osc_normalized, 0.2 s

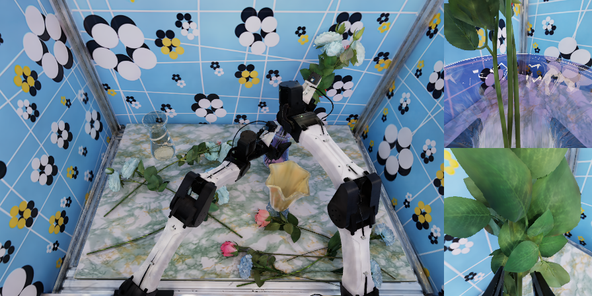R 597 -225 325, 81 -55 -21, -58 -79 -18, 30. L 554 -166 155, 50 -87 -2, -87 -50 1, 73. Camera -114 67 888, 64 0 -77, 1 -100 0

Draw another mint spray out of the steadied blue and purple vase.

[0.017, -0.015, -0.007, 0.000, 0.000, 0.000, 0.35, 0.000, 0.000, 0.000, 0.000, 0.000, 0.000, -0.28]
